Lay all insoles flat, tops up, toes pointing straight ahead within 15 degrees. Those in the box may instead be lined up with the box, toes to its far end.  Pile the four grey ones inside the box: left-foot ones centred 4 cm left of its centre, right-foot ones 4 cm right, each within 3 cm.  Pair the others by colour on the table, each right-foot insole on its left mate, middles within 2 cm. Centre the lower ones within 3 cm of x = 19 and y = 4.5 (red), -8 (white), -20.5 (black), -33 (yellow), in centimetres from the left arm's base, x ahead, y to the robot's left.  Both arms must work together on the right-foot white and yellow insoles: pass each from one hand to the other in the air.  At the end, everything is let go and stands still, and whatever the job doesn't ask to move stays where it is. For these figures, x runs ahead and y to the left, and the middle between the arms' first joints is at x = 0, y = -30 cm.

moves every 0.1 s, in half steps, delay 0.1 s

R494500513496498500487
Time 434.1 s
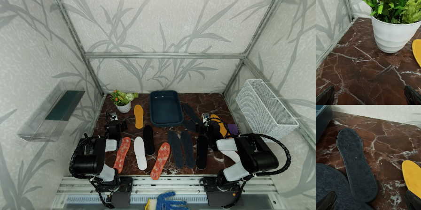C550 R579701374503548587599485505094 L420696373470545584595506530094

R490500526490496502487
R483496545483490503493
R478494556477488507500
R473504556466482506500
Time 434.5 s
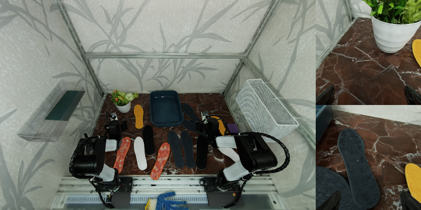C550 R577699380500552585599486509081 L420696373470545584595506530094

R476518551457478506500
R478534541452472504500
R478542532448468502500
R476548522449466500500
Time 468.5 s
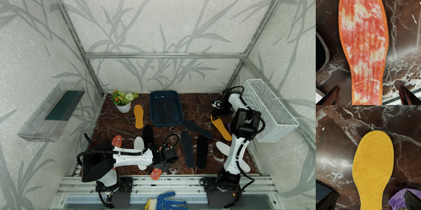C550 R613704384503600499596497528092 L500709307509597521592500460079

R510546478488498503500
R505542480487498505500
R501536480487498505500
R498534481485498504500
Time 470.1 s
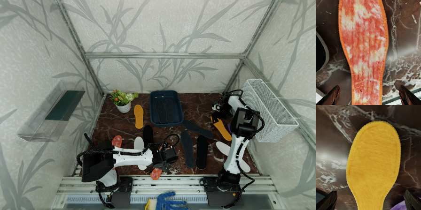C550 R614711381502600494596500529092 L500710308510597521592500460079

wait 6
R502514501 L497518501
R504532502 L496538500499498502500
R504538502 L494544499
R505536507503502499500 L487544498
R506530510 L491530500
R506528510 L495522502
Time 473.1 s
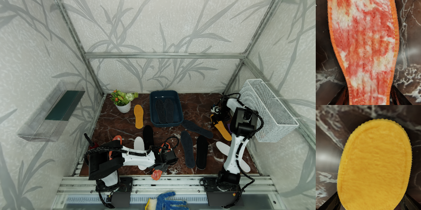C550 R614717380502600493596500529078 L499717307508597521592501460057

R455390478 L459418507501498498490
R436366467 L449406513503496499490
R417372460507502499490 L438420513502494501490
R411400451504504500490 L432440512503494504490
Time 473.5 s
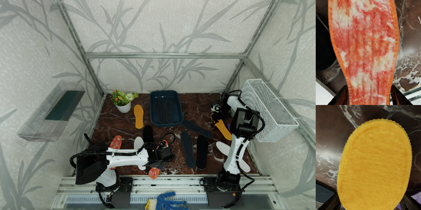C550 R608704377502600493596500529078 L494705309512597523593497463057

R412434443500508500490 L427456509501494507490
R439462455499510502490 L443474504501496507490
R439468460502512501490 L437486503501496507490
R434468462506514501490 L429494504501494507490
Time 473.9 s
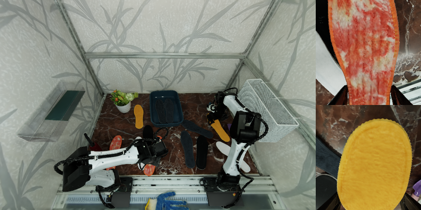C550 R597699368503599489596500527078 L486699311511596524595497468057

R418466459508514502490 L419494508501490507490
R432466476511510501490 L437492506502494505490
R432468481513514502490 L441496503500496504490
R432476476512516503490 L435500502500494504490
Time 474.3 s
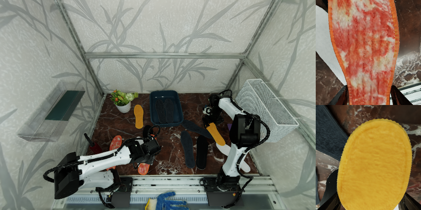C550 R587698363503599489597499524078 L478698312509596525596498473057

R419478466510518503490 L424500506500492504490
R432476476511514505490 L441500503500496504490
R430476480511516505490 L442502501500496504490
R427480476511518505490 L440506500500496504490
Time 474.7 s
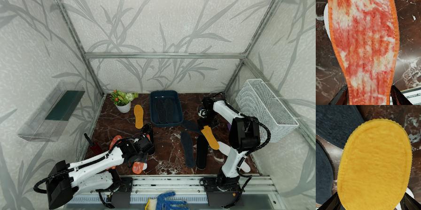C550 R577698357503599489598499520078 L470697314507596526598498479057

R417484469512518503490 L428506501500492504490
R429482477511514505490 L445504498
R430482480511516505490 L446506496497498505490
R425484480511518505490 L441508498496498505490
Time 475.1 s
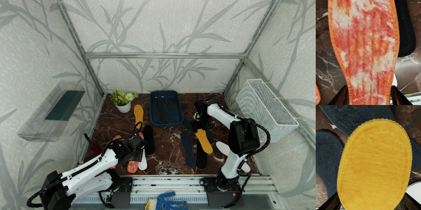C550 R567699352503599490599498516078 L461698315505596527599499485057

R416486471511520505490 L429508499496494503490
R429484477511514505490 L446506496
R430484480510516507490 L452508495496502503490
R428486479510518507490 L449512496496502505490
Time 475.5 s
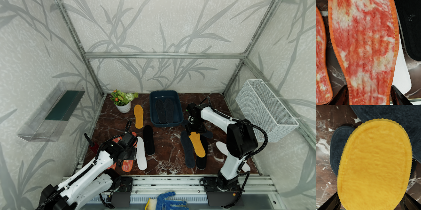C550 R555700347504600491599497510078 L451698317503596527600499493057

R417490474510518507490 L437514497494498504490
R429488477508514506490 L453510495
R428490479508514506490 L456510495497506501490
R426496478508516506490 L453512495497506501490
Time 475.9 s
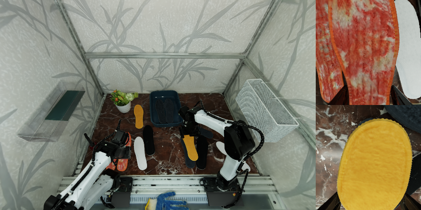C550 R546701343503600492600498507078 L443700318500597525600500498057

R415500475506516505490 L441514498497502501490
R430500480506512505490 L460510501497506501490
R431506482505512504490 L463510502500510500490
R426506487506512505490 L463512507500512500490
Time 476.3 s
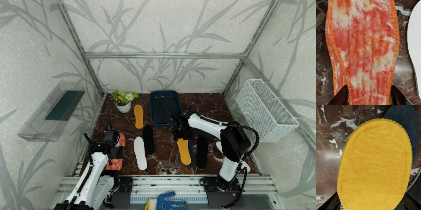C550 R536703338502600493600498504078 L434701318498597523600501503057

R420506486506510505490 L455514507500508500490
R433498492505506507490 L471510506502510501490
R443494499505508507490 L479510508504514500490
R448494502505508507490 L482510509504514500490
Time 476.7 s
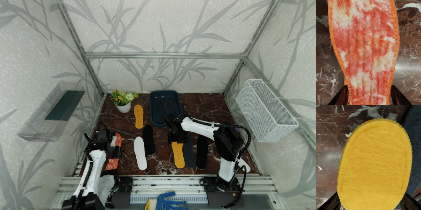C550 R527706335503600493600497503078 L427703318498598521600501504057

R447498499505506507490 L479510508505510498490
R450498494505504507490 L480510508504508500490
R457494497505504507490 L488508507504508500490
R462494502505504507490 L492508507504510500490
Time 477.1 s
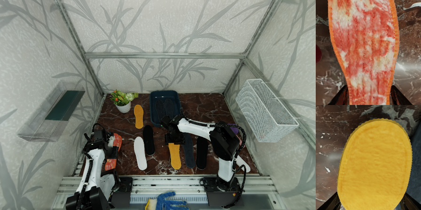C550 R523708334503600493600497501078 L424705318498598520600501503057

R463494502504502506490 L492508507505508498490
R466496501504502506490 L493510505504506497490
R466496501504502506490 L493510505503506499490
R467496500504502506490 L495508506504506500490
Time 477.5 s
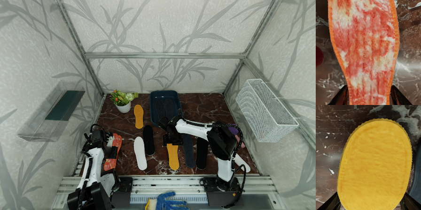C550 R520710333503600493600497500078 L422706319499598520600501501057

R469492501505502507490 L496506505504504500490
R472490502505502507490 L498504504
R476486504504502506490
R480486504504500506490
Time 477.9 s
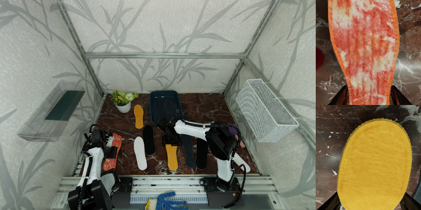C550 R519710333503600494600497500078 L421706319498598521600502501057

R480486504504500506490
R481486502504500506490
R483486503504500506490
R486488502
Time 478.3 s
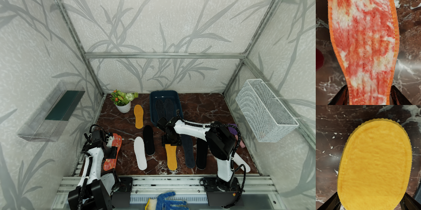C550 R517710333501600495600499500078 L422707319499598521600501500057

R493492501
R497494501
R499494502
R500494500
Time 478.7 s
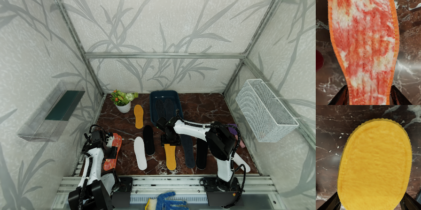C550 R517709333500600495600500500078 L422706320499597522600501500057

R500496500
R500496500
R500496500
R500496500
R500496500
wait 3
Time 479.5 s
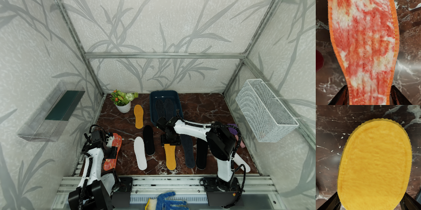C550 R516709334500600496600500500078 L422707320499597522600501500057

hold
R501518498 L502516501
R501538498498496499490 L503530504498500499490
R502546496 L502536505
R504548497497496496490 L500532509
R504544497495496496490 L498520513
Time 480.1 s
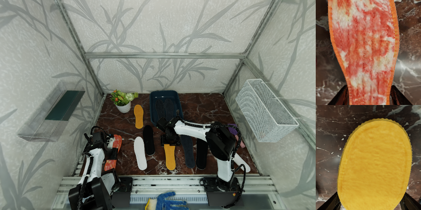C550 R516711334498600497600502500078 L422712319500598520600500499057

R506542496496496494490 L498510513
R508538493495496493490 L499504511
R511534492495496493490 L499504506
R511532492495496493516 L501504503498500499516
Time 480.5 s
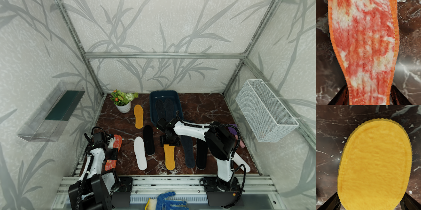C550 R515712334497600497600503500078 L422713320499597522600501500057

R511532492495496493516 L502504501498500499516
R511516490493496492512 L502488501498500499513
R511496492495496493500 L502470501
R521462501502490496500 L511450514
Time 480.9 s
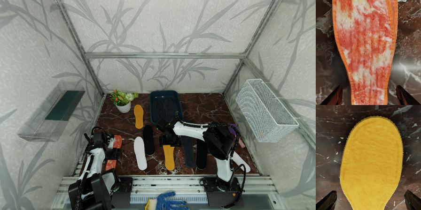C550 R517714333500600495600500501093 L422712320500598521600500500072

R532432513508482497500 L519434529
R545414526517474501500 L531434546
R557406538523470502500 L534444549496496498500
R556424540523474502500 L528462540494494499500
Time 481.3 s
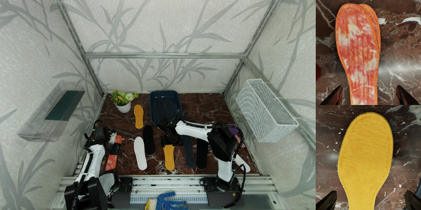C550 R519705335498600500599502512093 L427703327502597524600499495072

R569450537521472497500 L526476548502490501500
R572470535521468497500 L527482559508490502500
R564478533519470498500 L523486560512492503500
R560476542523468502500 L520486578521490503500
